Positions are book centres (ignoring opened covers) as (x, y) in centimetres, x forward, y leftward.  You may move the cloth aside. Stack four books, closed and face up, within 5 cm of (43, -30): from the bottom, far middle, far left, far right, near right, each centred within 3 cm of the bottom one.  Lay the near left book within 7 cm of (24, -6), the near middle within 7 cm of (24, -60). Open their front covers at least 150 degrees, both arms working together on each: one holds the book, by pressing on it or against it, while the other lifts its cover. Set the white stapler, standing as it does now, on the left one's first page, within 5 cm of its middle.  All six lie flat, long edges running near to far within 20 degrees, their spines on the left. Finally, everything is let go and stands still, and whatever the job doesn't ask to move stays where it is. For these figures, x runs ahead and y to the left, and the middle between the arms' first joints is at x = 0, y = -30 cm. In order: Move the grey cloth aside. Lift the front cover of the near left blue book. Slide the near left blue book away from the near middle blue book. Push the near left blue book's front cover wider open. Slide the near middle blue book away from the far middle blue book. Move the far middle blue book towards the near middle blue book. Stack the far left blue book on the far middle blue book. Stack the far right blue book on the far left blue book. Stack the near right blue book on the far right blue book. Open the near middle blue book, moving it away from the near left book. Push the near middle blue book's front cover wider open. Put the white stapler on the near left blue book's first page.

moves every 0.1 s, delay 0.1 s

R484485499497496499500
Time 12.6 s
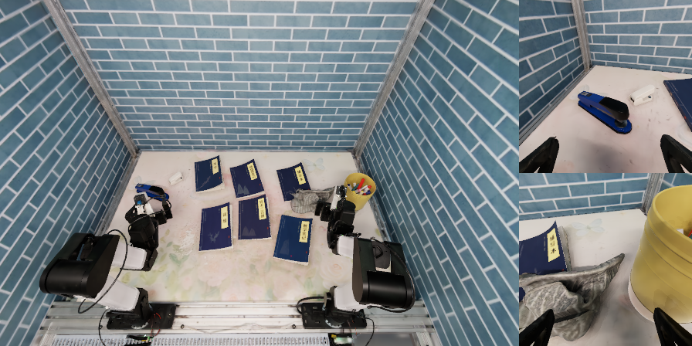C550 R574699382513543590599501485095 L396692375467517593594503533094

R469470497495493498500
R461460501493489496500
R462461505491488495500
R477486502484488493500
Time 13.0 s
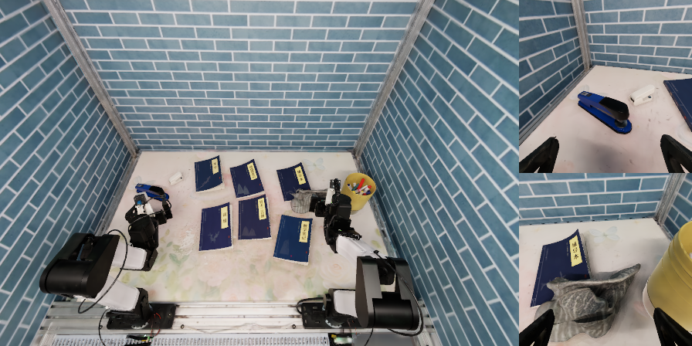C550 R564688383505542590600500495095 L396692375467517593594503533094

R486505497479486491500
R491512496478483491500
R489512497479480491500
R489510499480478492500
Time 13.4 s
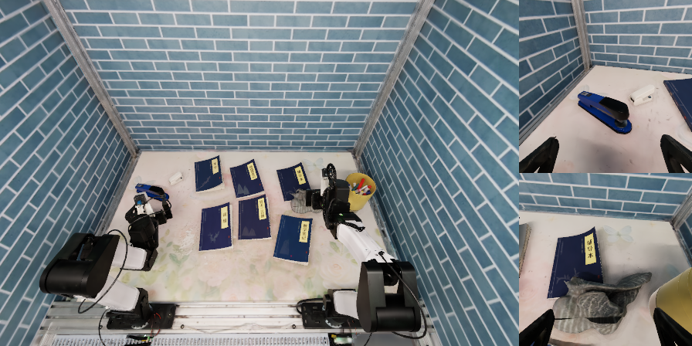C550 R560684385497555584599493508095 L396692375467517593594503533094

R487507499481477492500
R486506500481477493500
R486506500482477493500
R487506499482477493500
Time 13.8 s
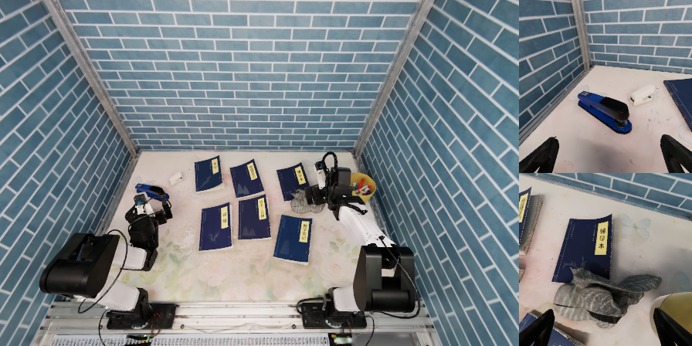C550 R557685388487568572595489528095 L396692375467517593594503533094

R488507498481477493500
R488506497481476493500
R488506496481476494500
R490507494481477494500
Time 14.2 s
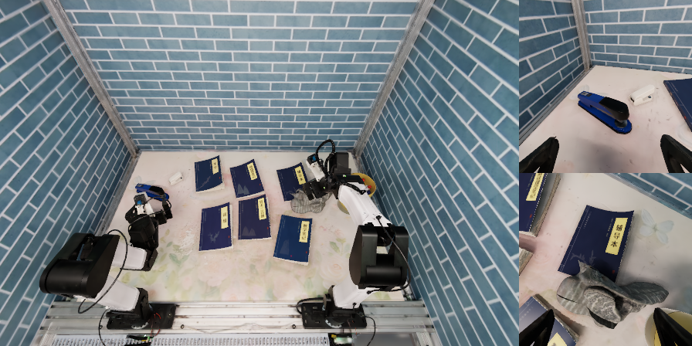C550 R554685392480579557587487548095 L396692375467517593594503533094

R491509492480477494500
R494511492480478494500
R495512490481479495500
R496511488483482496500
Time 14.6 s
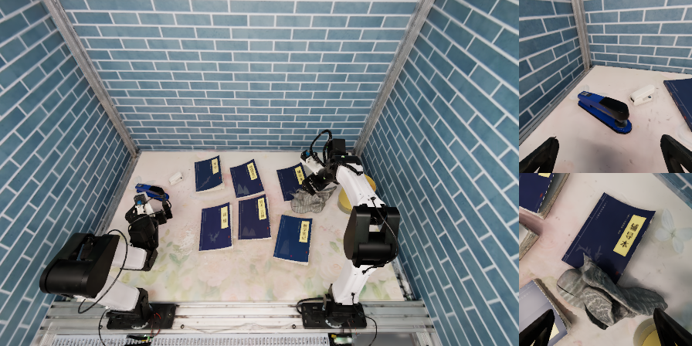C550 R553686396477588541575489566095 L396692375467517593594503533094

R497511487485484497500
R498509488486485498500
R499509490486485498500
R500509490487487499500
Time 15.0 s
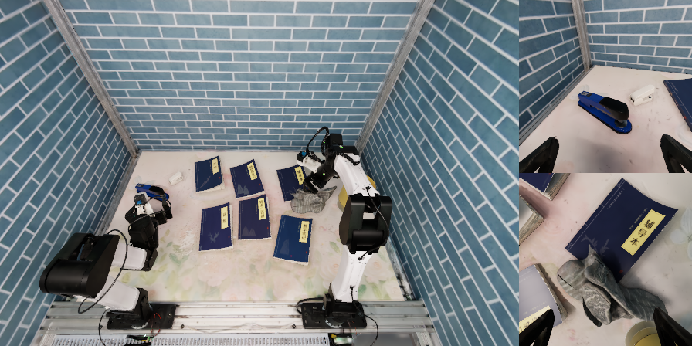C550 R553688397476593528564494576095 L396692375467517593594503533094

R500507488490491499500
R499505485492494500500
R499502487494497501500
R499501490495498501500
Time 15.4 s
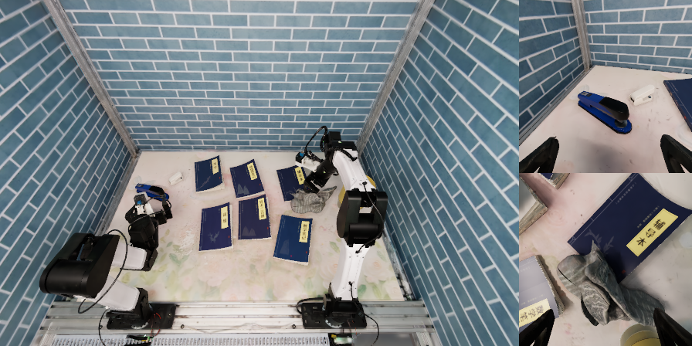C550 R553689397476595521558496581095 L396692375467517593594503533094

R499501491495498501500
R499501493496499501500
R499501496497499501500
R499502497
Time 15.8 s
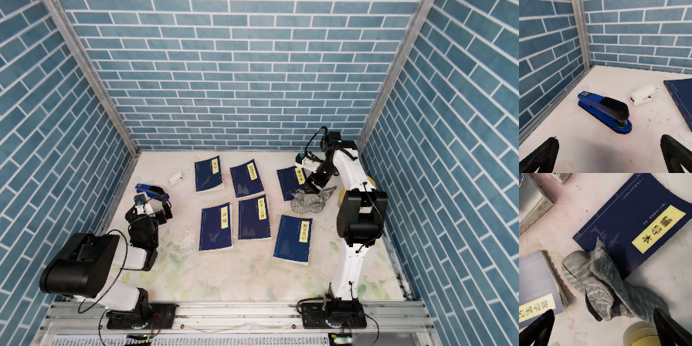C550 R553689395476595518557499582095 L396692375467517593594503533094

R499501499
hold
hold
hold
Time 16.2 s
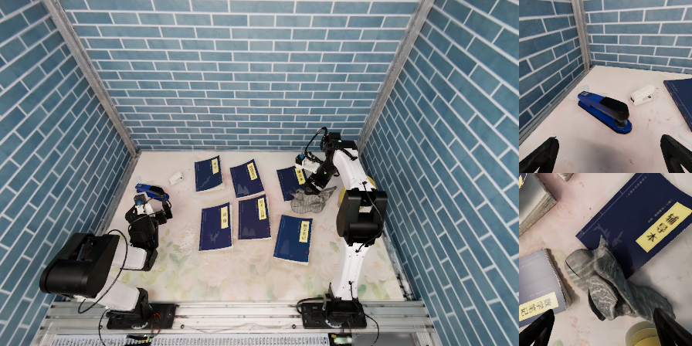C550 R553690394475596516557501582095 L396692375467517593594503533094

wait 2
R502515501
R504528501
R506538500
R505533501
R502527506
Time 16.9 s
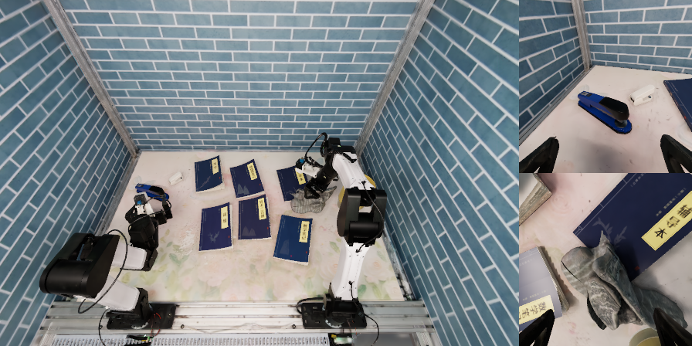C550 R554697393475596514557503582095 L396692375467517593594503533094

R499522508503500500500
R498521506
R498518503
R497516502
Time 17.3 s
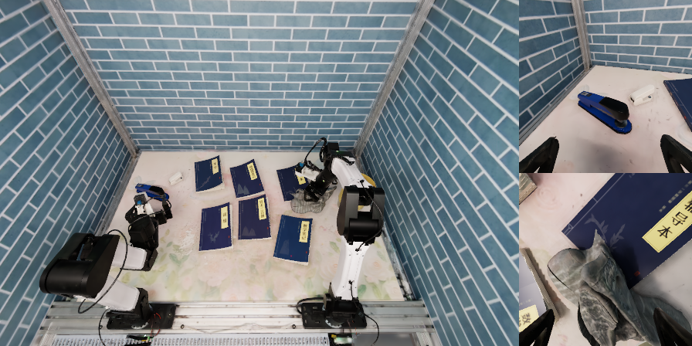C550 R555703395475596516557501582095 L396692375467517593594503533094

R496514502
R496514502
R496515501
R496515500
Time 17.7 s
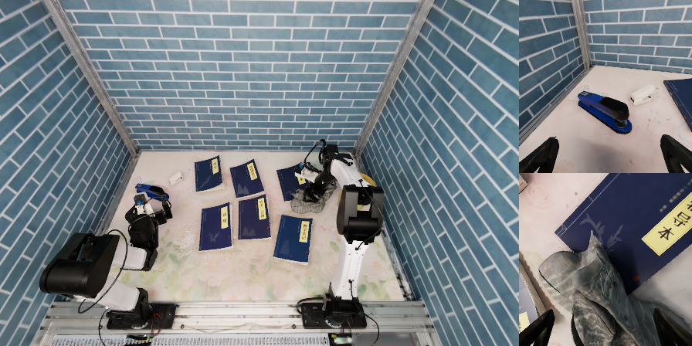C550 R555706396475595517557500582095 L396692375467517593594503533094

R496515499
R496512498
R496510498
R496507498
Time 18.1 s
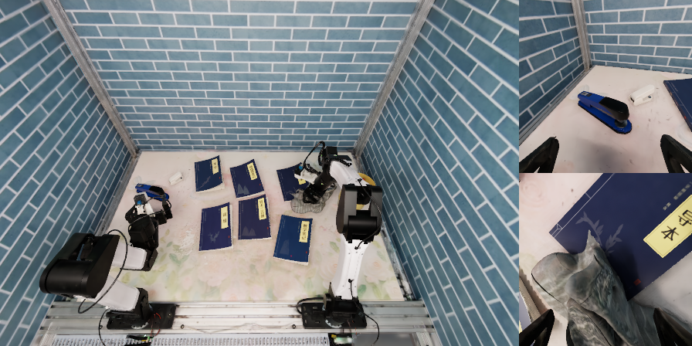C550 R555708396475595517557500582095 L396692375467517593594503533094

R496507497
R496507497
R496507497
R496505497
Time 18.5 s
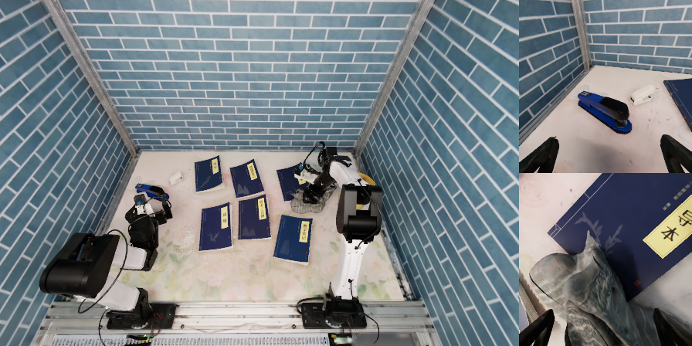C550 R555709396475595517557500582095 L396692375467517593594503533094

R497503499
hold
hold
R500501499500500500460
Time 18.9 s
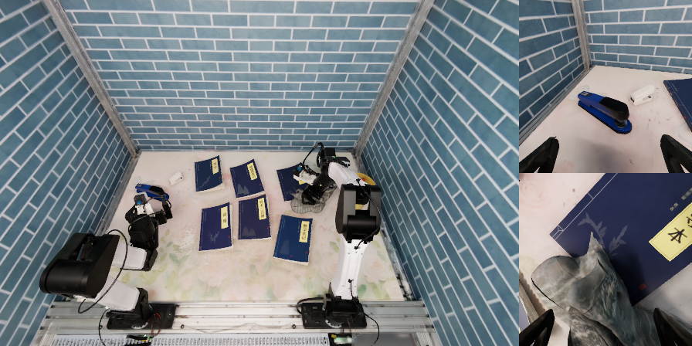C550 R554710396475595517557501582095 L396692375467517593594503533094

R500501499500500500460
R500500499500500500460
R501501496499500499460
R502502496498500499460
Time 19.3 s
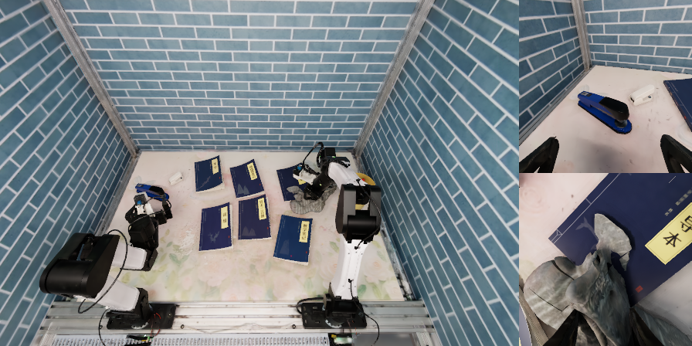C550 R553709397474595518557500582048 L396692375467517593594503533094

R504504495498500498471
R505506495497500497486
R506507494497500497490
R506507494497501496490
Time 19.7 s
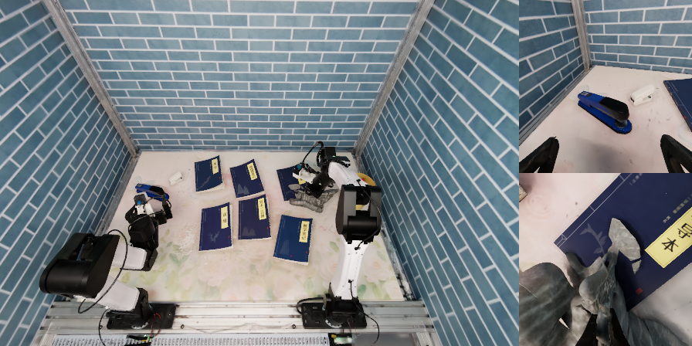C550 R552708397472594520557500582010 L396692375467517593594503533094

R506507494497501497491
R506508494496501497491
R506508494496500497491
R506508494496500496491
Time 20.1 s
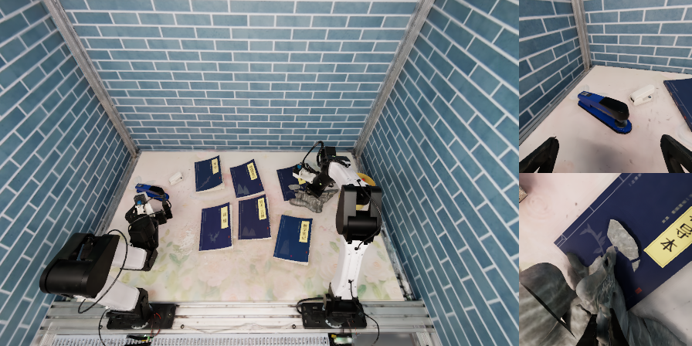C550 R552707397472594520557500582010 L396692375467517593594503533094

R506509494496500496491
R506509494496501497491
R506509494496501497491
R506509494496501497491
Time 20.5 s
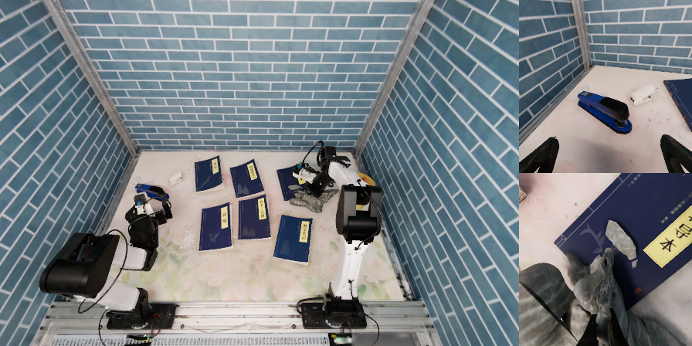C550 R552707397472594520557499582010 L396692375467517593594503533094

R506509493496500496491
R505509493496500496491
R506509493496500497491
R505509493496500497491
R505509493496500497491
R505509493496500497491
R505509493496500497491
R501488490496500497491
R497467486496500497492
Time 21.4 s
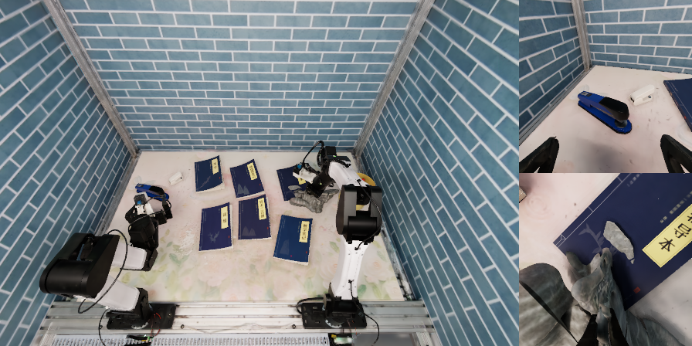C550 R552707397472594520557499582010 L396692375467517593594503533094

R497454478496502497492
R498444475499504497492
R505445471502512497492
R512451470504519498492
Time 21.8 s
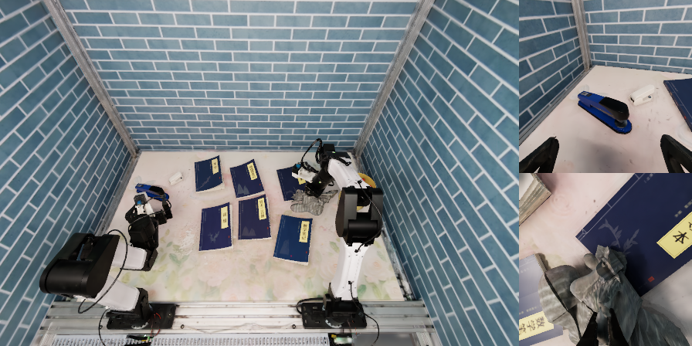C550 R551700391474595514558504581009 L396692375467517593594503533094

R516465464503524498492
R520477462501526498492
R522482464502528498492
R525481468504529498492
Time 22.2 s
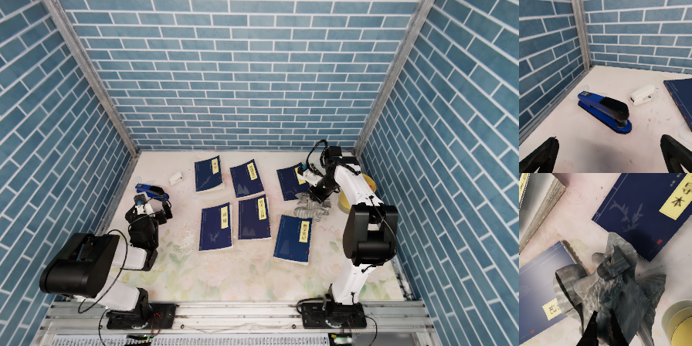C550 R553692378478596517573505568009 L396692375467517593595503533094

R526480471505529498492
R527480474506529498492
R532483476506527497492
R537486476506526497492
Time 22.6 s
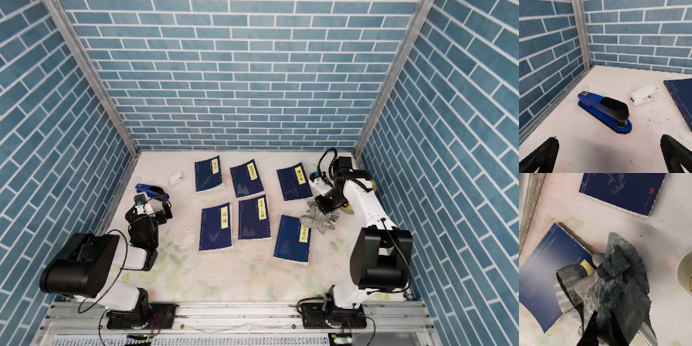C550 R559690366484596521589505546009 L396692375467517593595503533094

R533487484505520497492
R535489487505517497492
R538491488505515497492
R543494485504516497492
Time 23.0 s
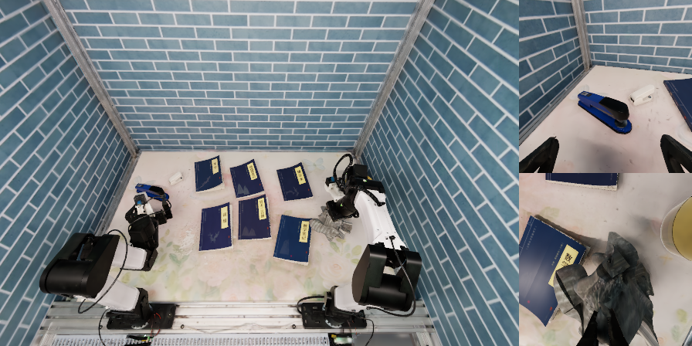C550 R569689359490596525596504527009 L396692375467517593595503533094

R545493485505515497492
R544493486505514497492
R544494486505513496492
R543495487505512496492
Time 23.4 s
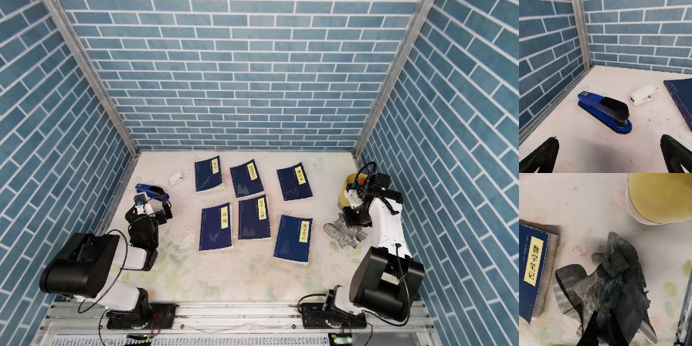C550 R583690352495597525600504507009 L396692375467517593595503533094

R542496488506511496492
R538496490506510496492
R527495495506506496492
R519499500506502496492
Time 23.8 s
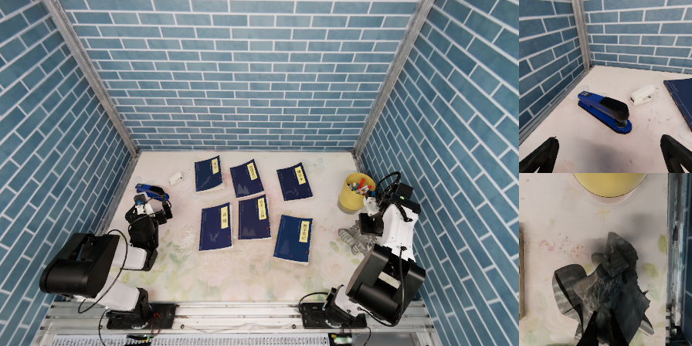C550 R595692346499597525600503492009 L396692375467517593595503533094

R514504501505499497492
R513506501505498497492
R513506502505499497492
R513506503504499496492
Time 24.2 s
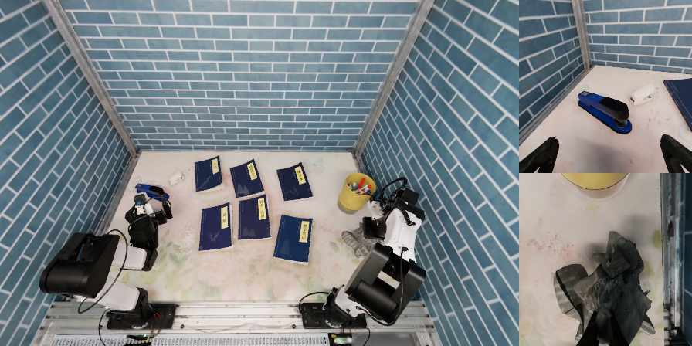C550 R597695345499596526599503490009 L396692375467517593595503533094

R511505504504499496492
R511504504504499496492
R511503504504499496492
R511503504504499496492
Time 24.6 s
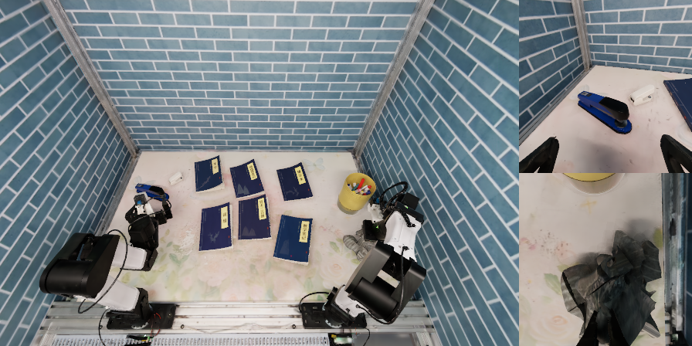C550 R598699344499596526599503490009 L396692375467517593595503533094

R511503505504499496492
R511501506504499496492
R511500506504499496492
R510499506504499496492
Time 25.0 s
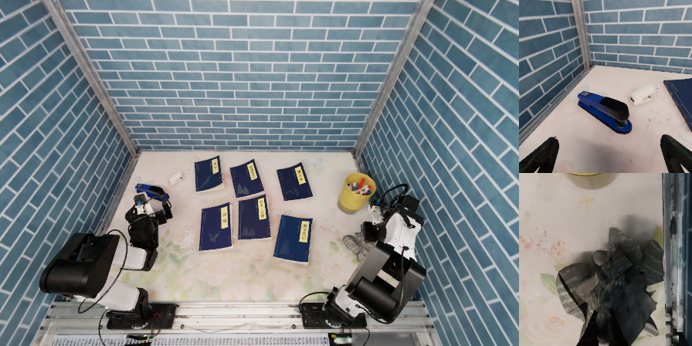C550 R599700343499596526599503490009 L396692375467517593595503533094

R509499506504499496492
R509499506504499497492
R509499507504499497492
R508499506503499497492
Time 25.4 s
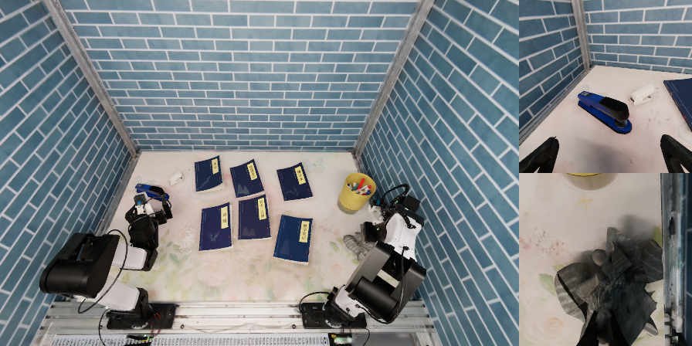C550 R600700344500596527600503491009 L396692375467517593595503533094

R505498505502499498492
R503498504
R502498502
R501498501
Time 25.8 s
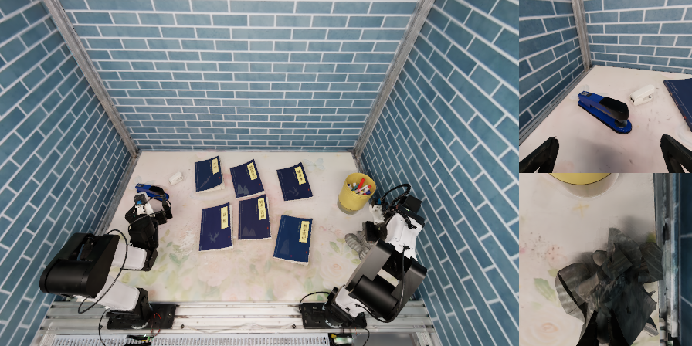C550 R601700345501596529600501492009 L396692375467517593595503533094

hold
R498499498
R498499498
R498499498
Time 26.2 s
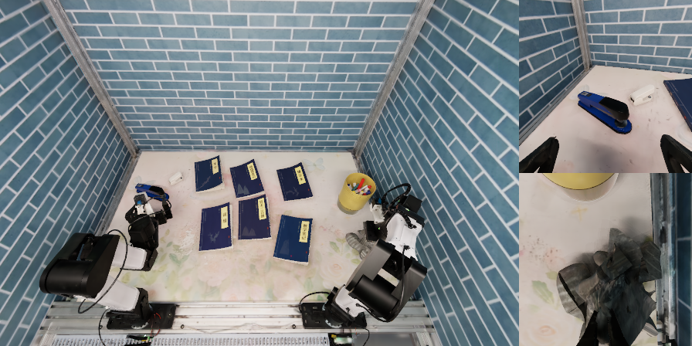C550 R602700346502595530600500492009 L396692375467517593595503533094

R498499497
R498499497
R498499498
R498499498
R499499499
R499498499500500500540
R499498499500500500540
R500498500500500500540
R501498501501500499519
